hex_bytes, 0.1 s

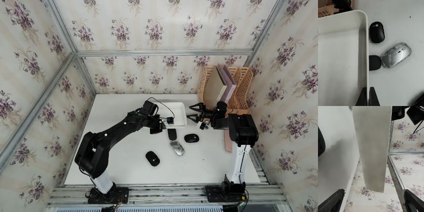R 199 739 566, -99 0 13, 0 -100 1, 90. L 33 734 450, 64 74 20, 1 25 -97, 2. Camera 895, 0 77 64, 100 0 0

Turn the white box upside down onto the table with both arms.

8287FD84C80182F801001800800800800800800FFD
